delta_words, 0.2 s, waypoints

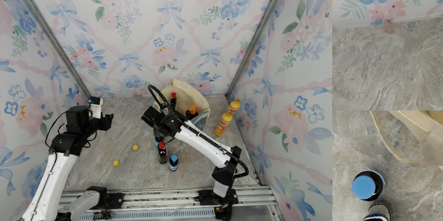R -12 635 368, -4 86 51, 100 0 8, 58. L -298 574 409, 13 52 84, 99 1 -15, 56. Camera 918, -1 80 61, 100 1 0

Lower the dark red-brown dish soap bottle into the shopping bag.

R left 1 down 20 near 28 tipnear 4 cw 1 tipright 1 open 1 L tipaway 0 close 1
